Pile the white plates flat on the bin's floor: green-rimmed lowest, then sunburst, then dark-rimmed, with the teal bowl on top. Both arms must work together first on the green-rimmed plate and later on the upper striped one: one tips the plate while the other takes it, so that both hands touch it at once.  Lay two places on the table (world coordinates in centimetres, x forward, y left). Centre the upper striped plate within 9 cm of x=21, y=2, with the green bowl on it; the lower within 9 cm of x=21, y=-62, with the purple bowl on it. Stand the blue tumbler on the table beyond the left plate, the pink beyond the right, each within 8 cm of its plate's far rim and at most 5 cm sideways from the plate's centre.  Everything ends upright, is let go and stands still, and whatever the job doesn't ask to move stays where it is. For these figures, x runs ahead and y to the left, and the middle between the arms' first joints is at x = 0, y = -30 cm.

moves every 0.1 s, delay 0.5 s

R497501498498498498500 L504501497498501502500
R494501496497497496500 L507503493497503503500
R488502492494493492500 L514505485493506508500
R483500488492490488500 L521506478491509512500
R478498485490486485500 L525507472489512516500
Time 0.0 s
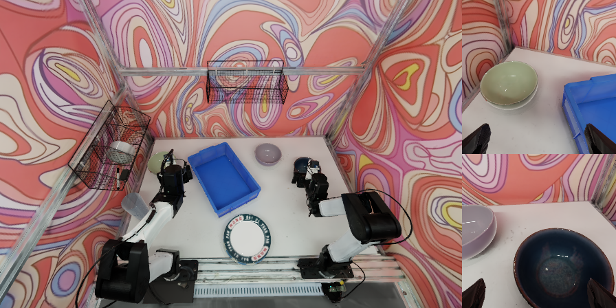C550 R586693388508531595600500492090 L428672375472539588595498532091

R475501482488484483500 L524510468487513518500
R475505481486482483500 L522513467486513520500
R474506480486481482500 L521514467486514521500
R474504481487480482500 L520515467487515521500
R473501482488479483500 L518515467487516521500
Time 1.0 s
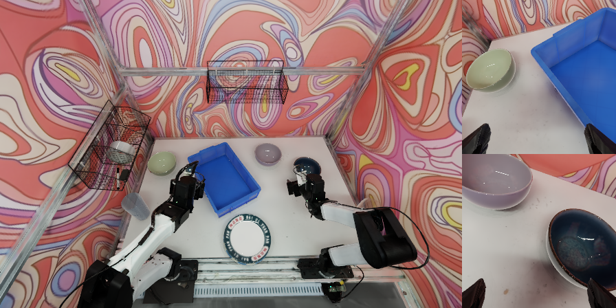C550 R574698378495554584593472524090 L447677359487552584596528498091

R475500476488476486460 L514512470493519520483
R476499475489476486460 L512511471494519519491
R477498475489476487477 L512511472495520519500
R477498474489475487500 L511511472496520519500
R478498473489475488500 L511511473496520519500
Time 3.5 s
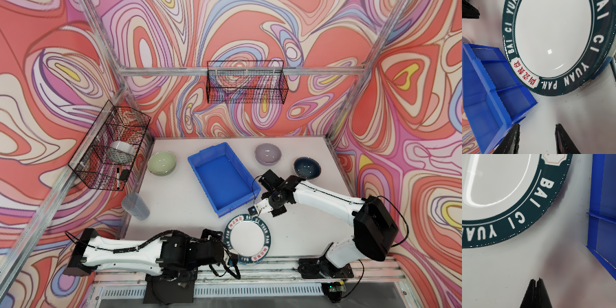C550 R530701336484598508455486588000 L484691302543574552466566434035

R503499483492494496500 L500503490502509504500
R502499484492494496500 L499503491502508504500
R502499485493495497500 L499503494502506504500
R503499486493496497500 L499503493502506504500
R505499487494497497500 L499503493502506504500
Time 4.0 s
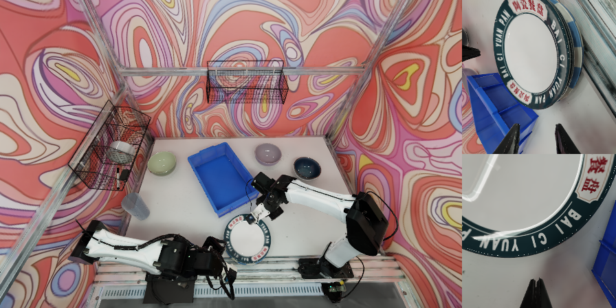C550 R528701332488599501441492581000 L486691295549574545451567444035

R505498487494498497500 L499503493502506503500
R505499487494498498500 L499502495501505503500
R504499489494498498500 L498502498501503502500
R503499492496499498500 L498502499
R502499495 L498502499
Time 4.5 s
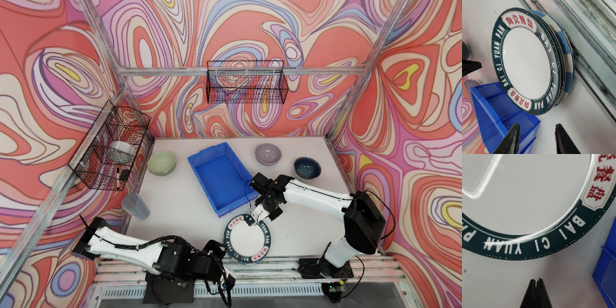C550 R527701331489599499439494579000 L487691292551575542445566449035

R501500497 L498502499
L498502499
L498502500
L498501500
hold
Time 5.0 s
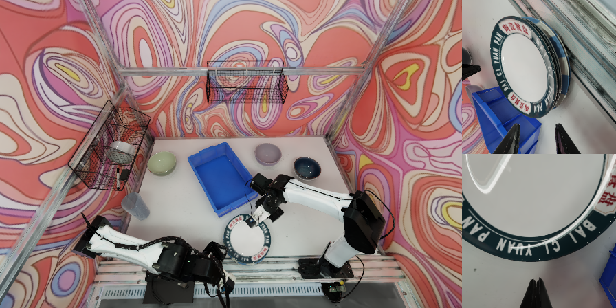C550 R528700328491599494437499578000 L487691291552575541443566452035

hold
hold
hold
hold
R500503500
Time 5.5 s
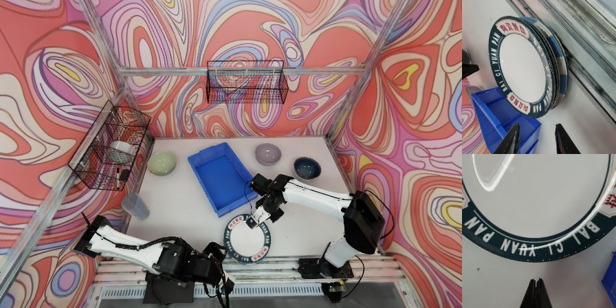C550 R528700327491599494437499578000 L486692291551576541441566452035

R501505499
R501511498
R502517497499500500500
R503521497
R501521498
R500521499
R498520499
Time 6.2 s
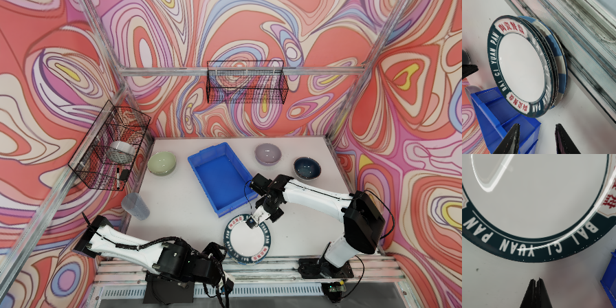C550 R528701327490599494437498578000 L486692291551576541441565452035

R496518498
R495515496
R497516495
R498517493
R498518492
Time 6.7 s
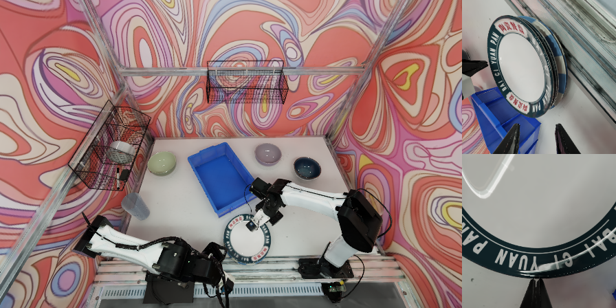C550 R528708327491599493437500578000 L486692291551576541441565452035

R498519491
R499519491498500498500
R499519491497500498500
R500519491497500498500
R500518491497500499500
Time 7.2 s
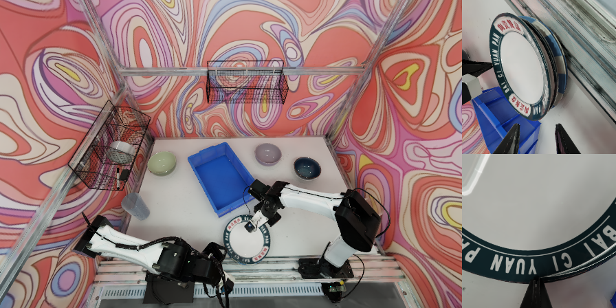C550 R526709326489599495437497577000 L486692291551576541441565453035

R500518490497500499500
R500518490497500499500
R500518490496499499500
R501518490496499499500
R501517490496499499500
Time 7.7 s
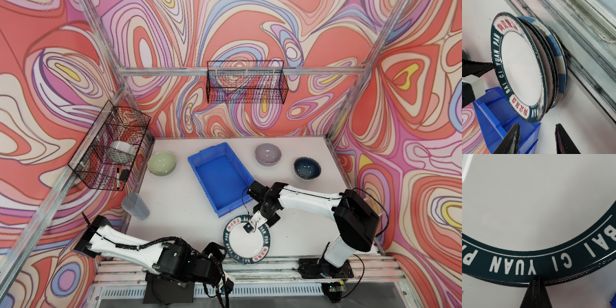C550 R526709326490599496437497578000 L486692291551576541441565452035

R501517490496499499500
R501517490496499499500 L502501500500500499500
R501517490496499499500 L503503500501500498500
R501517490496499499500 L504506500502500496500
R501517490496499499500 L506508500502499494500
R501517490496499499500 L507508503502499494500
R501517490496499499500 L509506505502498494500
R501517490496499499500 L512507507502498495500
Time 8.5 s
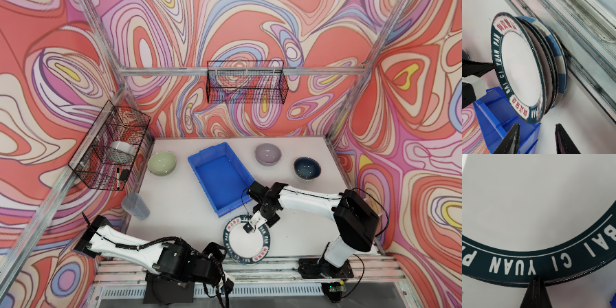C550 R526710326490599496437497578000 L486692291551576541441565453035

R501517490496499499500 L514509509502499497500
R501517490496499499500 L515510512502499497500
R501517490496499499500 L516512511
R501517490496499499500 L516512508501502498500
R501517490496499499500 L516511506501503497500
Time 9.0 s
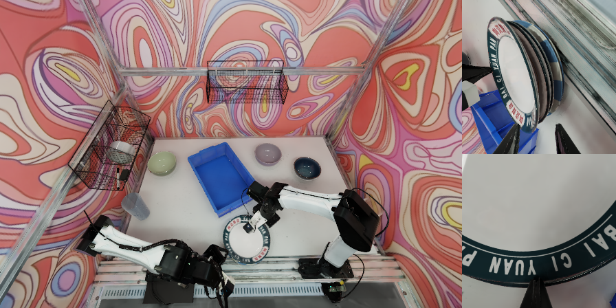C550 R526710326490599496437497578000 L488696290554573541443568453035

R501518490496499499500 L514509503500503497492
R501517490496499499500 L512506502500503497492
R501517490496499499500 L509503501500502497485
R501517490496499499500 L507500501500502497489
R501518490496499499500 L506499502501501497488
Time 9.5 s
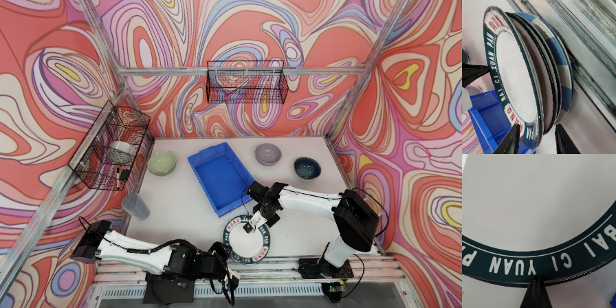C550 R526710326490599496437497578000 L491701295553573544445569453035

R501518490496499499500 L504500502501501498493
R501518490496499499500 L502501502501500499494
R501517490496499499500 L502501502
R501517490496499499500 L503500502
R501517490496499499500 L503499502
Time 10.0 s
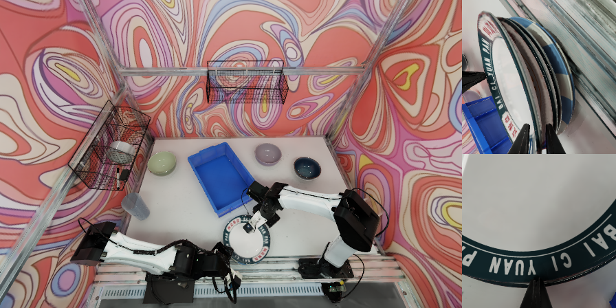C550 R526710326490599496437497578000 L493703295554572543445569454014

R501517490496499499500 L502498502500500499495
R501517490496499499500 L502498501500500499495
R501511492497499499500 L502497501
R501505494 L502496501
R506493496498500499500 L504493502501499497500
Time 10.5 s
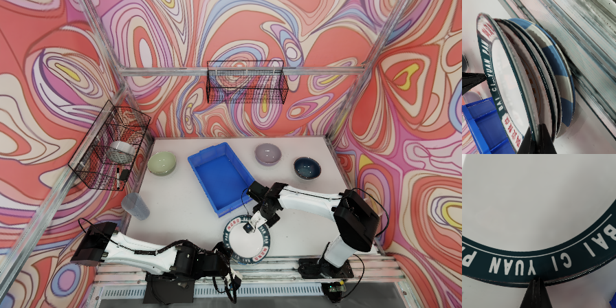C550 R526710326490599496437497578000 L493704295554572542444569454006

R510482498499501500500 L506491502502499495496
R519476497499503500500 L510482504503498493496
R528472495499505500500 L513474505503498491496
R535474493500507501500 L517463508506498489496
R540480489499507500500 L521451511509498487496
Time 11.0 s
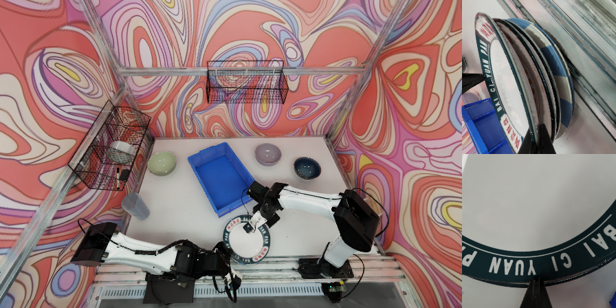C550 R526709326490599496437497578000 L493704295554573542443568454005

R543487484498507499500 L523440515513498488496
R544490483497508498500 L522435519516497489496
R542490484498508499500 L516436526517494493496
R542490484499508499500 L511440531517492495496
R530494487499505499500 L506454526513492497496
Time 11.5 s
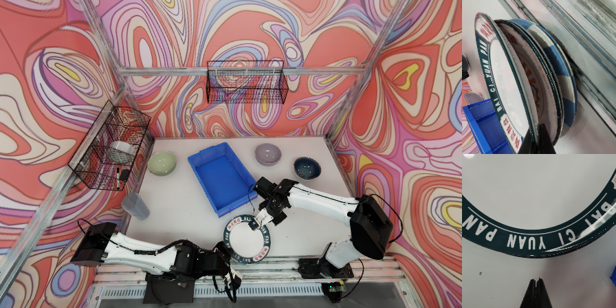C550 R534701326489599497443496582000 L495702295556571543444571457005

R528495486499505499500 L502459529511489498496
R529497487499506499500 L500460532510487498496
R525498489499505499500 L500464527508488497496
R520498490500503499500 L499461531507485495496
R515500491500502499500 L497462535505483495496
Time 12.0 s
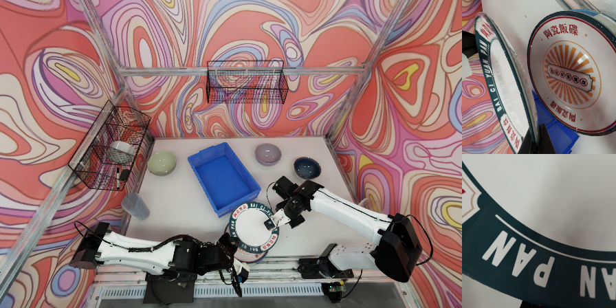C550 R548696322488599499453496588000 L500685303558560556449580467005

R512502492 L495462543503479495496
R510501495 L492461547503476494496
R507502496 L491464546502476494496
R506502497 L489468545501476493496
R506502497 L488472545499476494496
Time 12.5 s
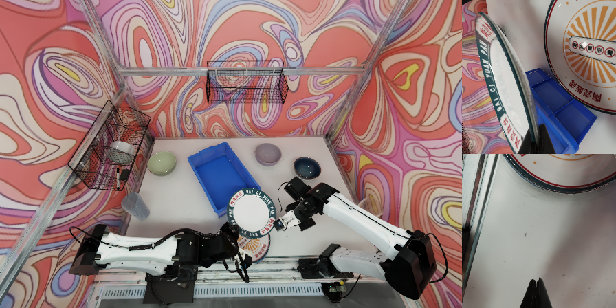C550 R555694319488599499459496591000 L499679313547559566450579465005

R506502497 L487474545498476494496
R505502498 L487476545498476493496
R503501499 L487478544497477493496
L488481542496478492496
L488483542496479492496
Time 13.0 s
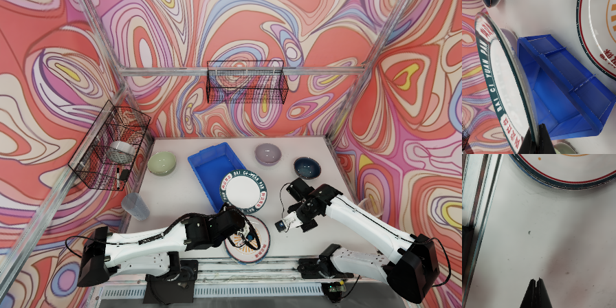C550 R556694318488599499460496591000 L495673331525560576461578451005

L489485541496480491496
L488486540496481491496
L489486539496483491496
L491485535497485490496
L494485527498488491496
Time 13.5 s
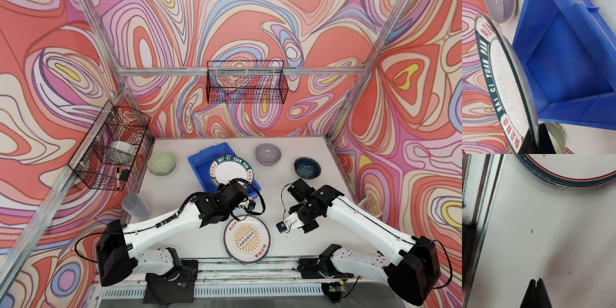C550 R557695318489599499459496591000 L488671350503565576478574437005

L496486521499490492496
L498486518500491493496
L498486517501492493496
L498486515501493493496
L498485513502494494496
